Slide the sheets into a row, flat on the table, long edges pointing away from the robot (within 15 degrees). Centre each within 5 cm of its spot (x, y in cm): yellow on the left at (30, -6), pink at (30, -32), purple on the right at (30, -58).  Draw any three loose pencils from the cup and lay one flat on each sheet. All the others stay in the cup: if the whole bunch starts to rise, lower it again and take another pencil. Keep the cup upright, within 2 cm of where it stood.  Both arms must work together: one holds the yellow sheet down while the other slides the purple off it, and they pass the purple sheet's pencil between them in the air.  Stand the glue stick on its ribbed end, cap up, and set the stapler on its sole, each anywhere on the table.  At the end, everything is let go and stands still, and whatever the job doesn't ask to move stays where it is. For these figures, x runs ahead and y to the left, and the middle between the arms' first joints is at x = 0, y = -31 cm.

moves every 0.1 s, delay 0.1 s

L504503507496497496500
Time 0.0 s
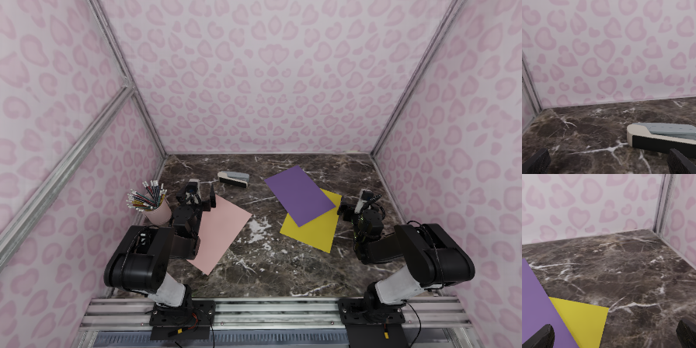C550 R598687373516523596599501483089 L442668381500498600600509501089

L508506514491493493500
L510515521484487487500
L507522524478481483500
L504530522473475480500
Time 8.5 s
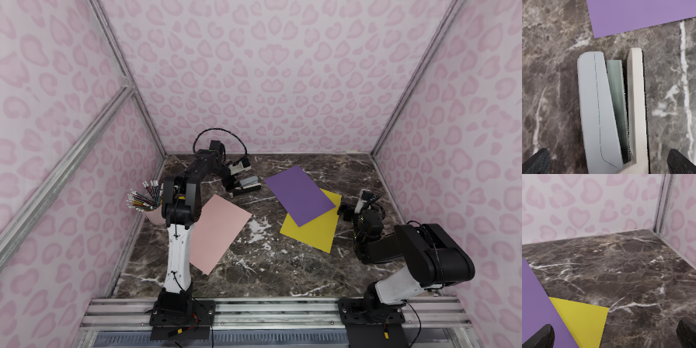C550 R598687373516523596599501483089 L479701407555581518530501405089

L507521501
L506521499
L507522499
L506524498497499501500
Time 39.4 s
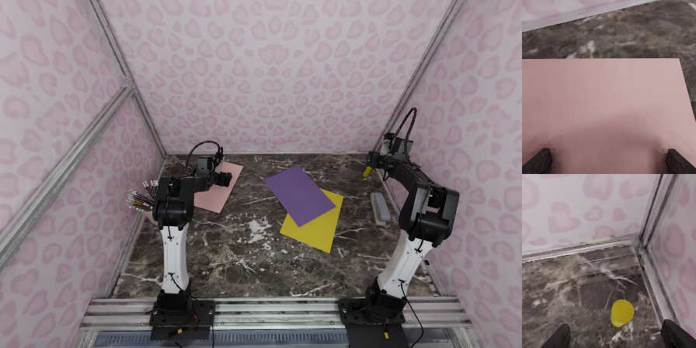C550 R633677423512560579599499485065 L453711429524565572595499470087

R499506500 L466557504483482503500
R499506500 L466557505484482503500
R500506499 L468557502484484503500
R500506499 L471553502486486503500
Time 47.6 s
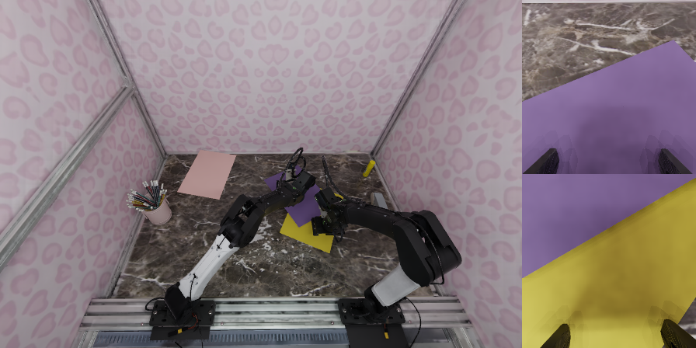C550 R567709348501599517600498504065 L532708412491561578600504508076

R497510509 L498541493491512503500
R497510508 L494544494489517504500
R496510508 L480547497487523505500
R496510508 L468550499484528506500
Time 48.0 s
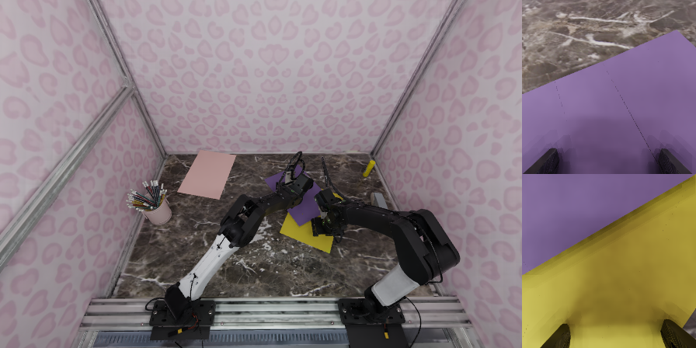C550 R567710348501599517600498504065 L532710413496560580600502503076

R497511508 L457552502483530507500
R497511508 L447553503483529510500
R497511508 L452553497484521511500
R496511508 L451554495484521510500
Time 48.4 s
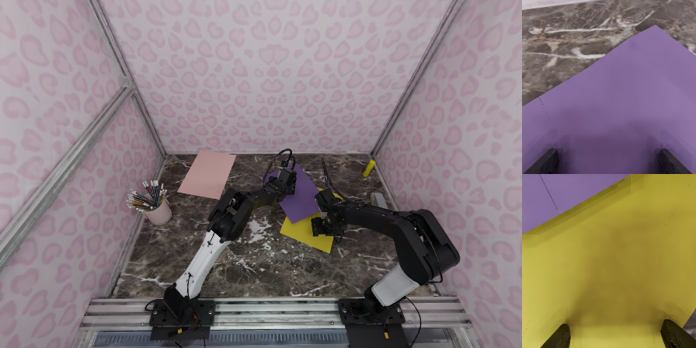C550 R567710348501599517600498504065 L527710419518561577598499478076

R497511508 L451555493483522509500
R497511508 L457555487483518510500
R497512508 L448556490482518509500
R496512508 L456557484482512510500
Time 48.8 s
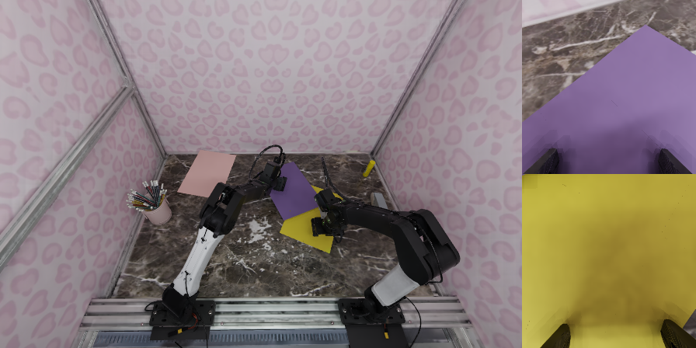C550 R567710348501599517600498504065 L520710424532561573592499460076

R496512508 L451558485481515509500
R497512508 L456558482482510509500
R497512508 L462557480482507509500
R497512508 L456559484481509508500
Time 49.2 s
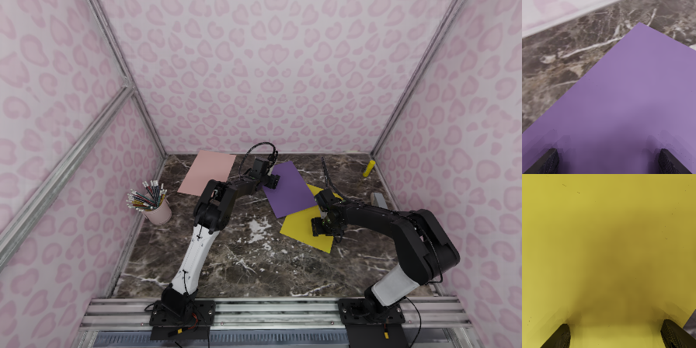C550 R567710348501599517600498504065 L515710427542561568586499448076

R497512508 L462559481481508508500
R497513508 L453560487480512507500
R496513508 L458561484480508507500
R496512508 L466561480481506507500
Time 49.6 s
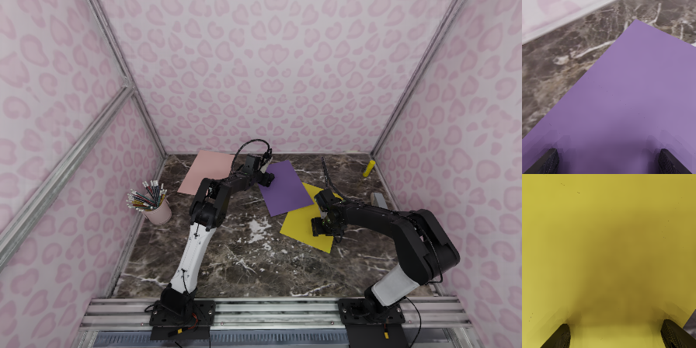C550 R567710348501599517600498504065 L509710430548562562580499440076

R497512508 L473562474481502507500
R497513508 L470561483481506505500
R497513508 L461560494481509503500
R497513508 L463561493482508503500
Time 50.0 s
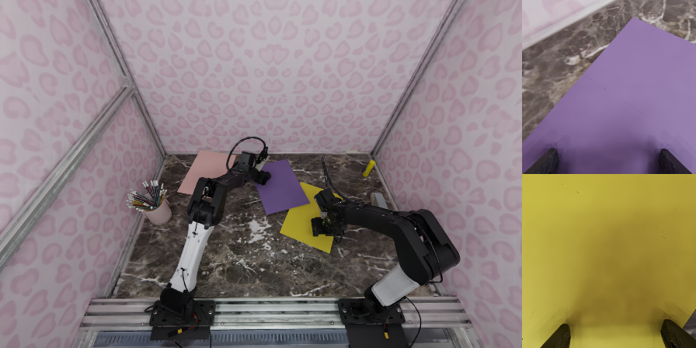C550 R567710348501599517600498504065 L506711433551562559576498435076

R496513508 L467563483481505504500
R496513508 L477562472480502505500
R497513508 L481561472480502505500
R497513507 L476559486483502503500
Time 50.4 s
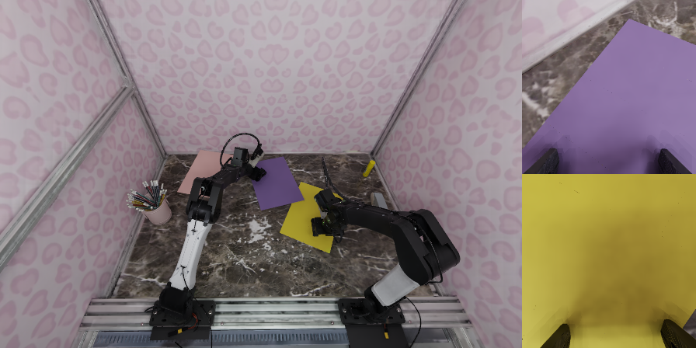C550 R567710348501599517600498504065 L501711438555561557573498431076

R497514507 L471556500486504501500
R497514506501501501500 L469557505488503501500
R499512502499501500500 L472550503490502501500
R501510498497501499500 L478543499491501501500
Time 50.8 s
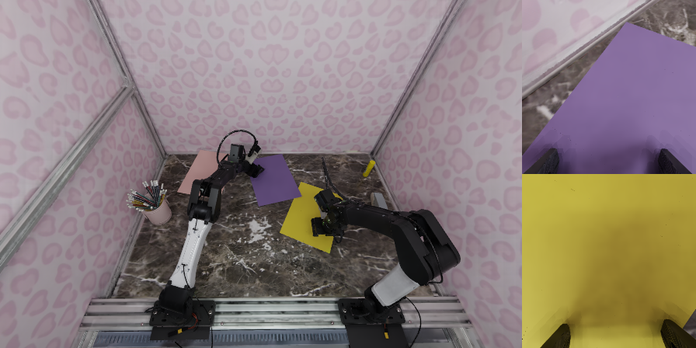C550 R567710348501598517600499504065 L498710445559558556569499428076

R498497505500500500500 L484532497493500500500
R495483511503499501500 L487521499496500500500
R493477519508496503500 L490510498496499500500
R491472526513494504500 L491498500497499499500
